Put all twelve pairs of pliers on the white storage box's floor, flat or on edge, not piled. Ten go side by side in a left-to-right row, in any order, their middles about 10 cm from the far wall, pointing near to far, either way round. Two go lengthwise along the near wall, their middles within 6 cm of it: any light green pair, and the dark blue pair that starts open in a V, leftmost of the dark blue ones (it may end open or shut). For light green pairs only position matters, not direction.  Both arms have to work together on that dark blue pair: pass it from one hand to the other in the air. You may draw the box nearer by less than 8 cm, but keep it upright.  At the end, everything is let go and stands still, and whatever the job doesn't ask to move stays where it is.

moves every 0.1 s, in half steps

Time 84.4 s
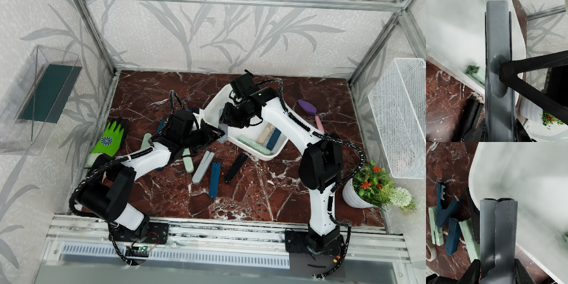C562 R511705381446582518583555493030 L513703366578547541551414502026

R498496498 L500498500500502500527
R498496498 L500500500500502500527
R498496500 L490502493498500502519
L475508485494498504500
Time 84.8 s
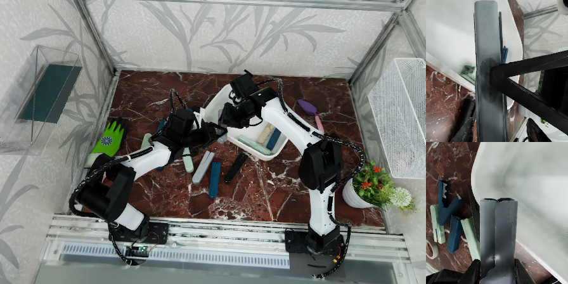C562 R510705380445582517582556493030 L513701366579546540550413500051

R504498502 L451512477489498513500
R504500502500502498490 L432516466483498519500
R528500508499510490490 L415546489477500547500
R555502515499520484490 L412570511470504572500
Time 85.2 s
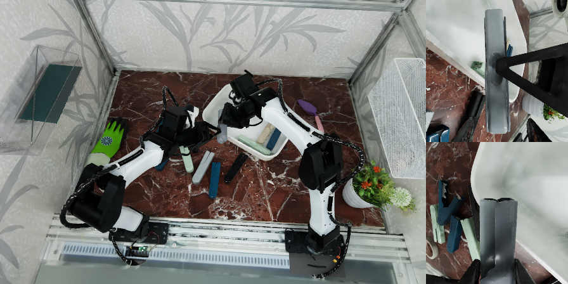C562 R510705380446582517583556493030 L506699365575553539557418501052

R608504534496540468490 L408586541467508596509
R653504550496556456490 L395610552462506616509
R692514570493572446490 L381628552455502627505
R707524579493578442490 L369626551453500633500
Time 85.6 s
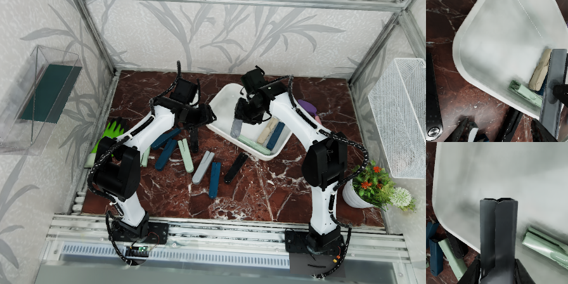C562 R526706386462589524587544477030 L500703380551580533584445503060

R690550570489574445490 L374610543458496620500
R673572555483566449490 L384592532464494606500
R626564533484550461490 L404568505472494578500
R589542521490536470490 L427550492479494555500
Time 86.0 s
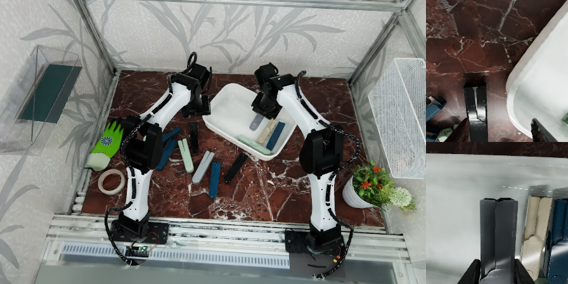C562 R553716398492596527581522446030 L489714394509597524599489509060

R554514507497522480490 L445536475482496537500
R536498502499514486490 L457530476485496527500
R526496501499510490490 L463534476485496523500
R524496499499508490490 L467536476485496521500
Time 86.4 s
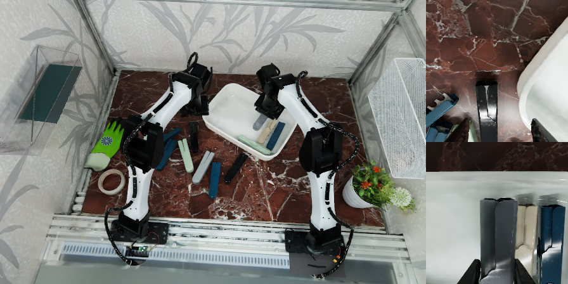C562 R556717399497596527579519442030 L486713394503597524599495510060

R524496499499508490490 L469536476485496519500
R522496499500508492490 L471536478487498519500
R518498499500506492490 L475532479489498517500
R512498499500504496490 L481524485491498511500
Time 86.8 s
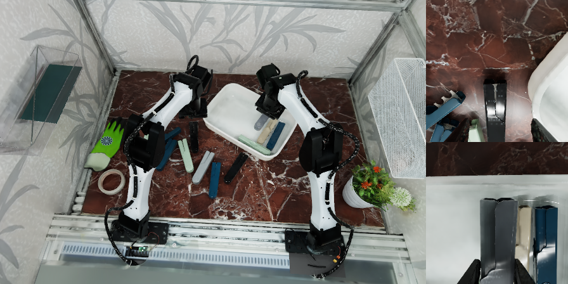C562 R557716399500596527579516440030 L484716392497598520599501510060

R508500500 L487516487492498506500
L493512490494498504500
L496508494
L500504498
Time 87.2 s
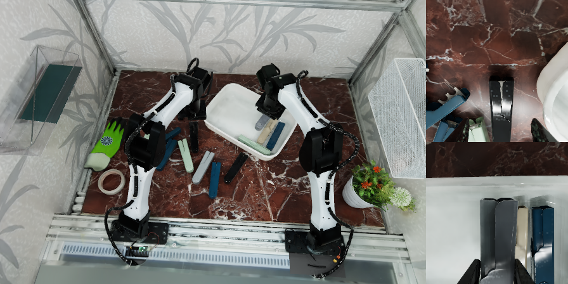C562 R558716399501596526578516440030 L482718391494598518599504510060

hold
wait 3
R490502501 L509498510518500495500
R482504499500498498490 L517496519534500492500
R466520498 L514510503550500493500
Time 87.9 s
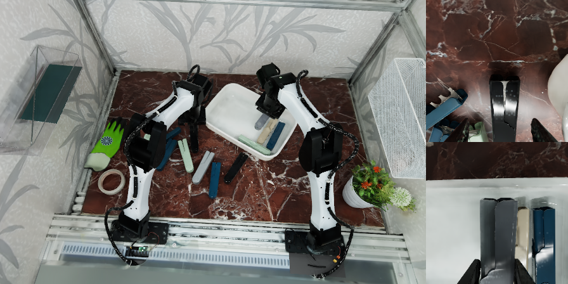C562 R558716399501596527578516440030 L481725388492598518599506510060

R458536494496496494490 L516496501568500492500
R460558492492496494490 L510484505562500493500
R468572496490496495490 L511476523550498493500
R486570497490498495490 L512464543538496492500
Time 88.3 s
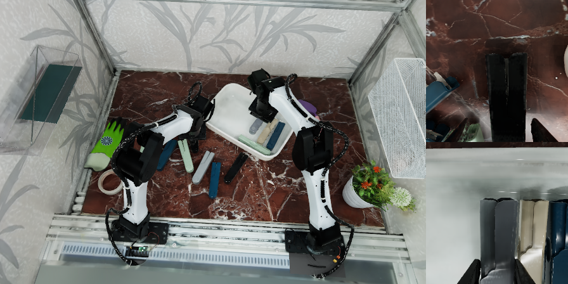C562 R553725398503597522580511441030 L482732381491594533599507508060

R494562500492500494490 L506464536526496495500
R494542502496500496490 L504460530520498493500
R496526504 L503460524518498493500
R494510504 L503464524518498493500
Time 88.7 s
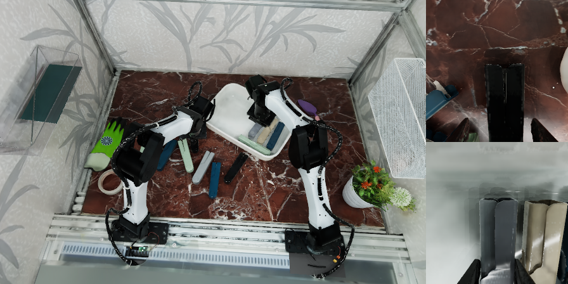C562 R553732398505598518580507440030 L482732383491592537599506509060

R494502504 L505470524518498493500
R496502502 L503486524516498493500
R498502502 L503504522516498493500
R508502496 L501510518514498495500
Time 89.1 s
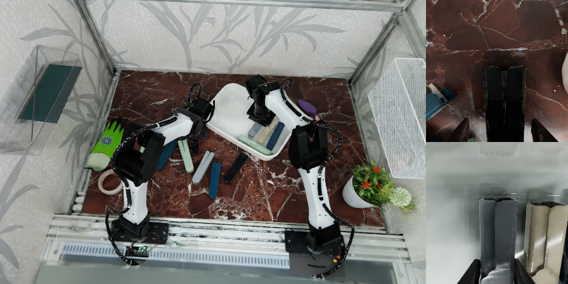C562 R553732399505598519580508440030 L482734383492592539599505509060

R515502489 L501512516510500495500
R521502481 L503502518510500495500
R521492477 L503498516508500498500
R519492479 L501496514506500498485
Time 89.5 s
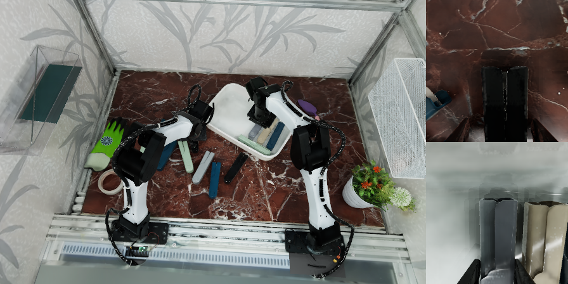C562 R554733397505598521580509440030 L482735383492591540599504509057

R515492485 L501496512506500498485
R511492487 L501494512506500498465
R511492487 L499494512506500498473
R509492489496498498514 L496490506502500500486
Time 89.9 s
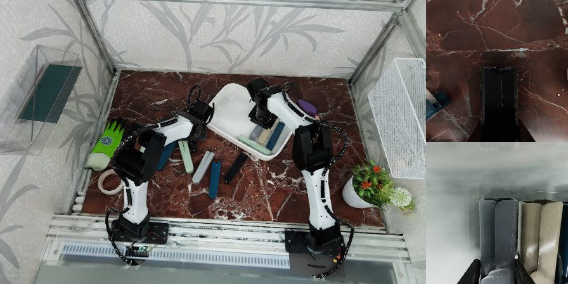C562 R555733396505598520580508440031 L482735384493591541599504509030

R508492494 L494488500500498500490
R504486496 L492452496498498502490
R500478498502500500491 L490414493496498502490
R496440502510500503491 L498374500500500498490
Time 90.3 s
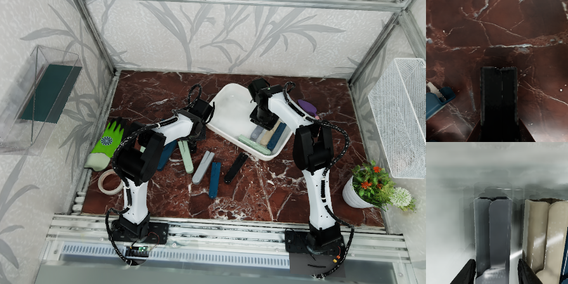C562 R556733395506598518580507440037 L482733383491592538599506509030

R496404504518500507495 L509340512509500489490
R482374501529496512500 L539332516516504461490
R468364496533490514500 L565340513519508435490
R430372466539478520522 L595362507517514407490
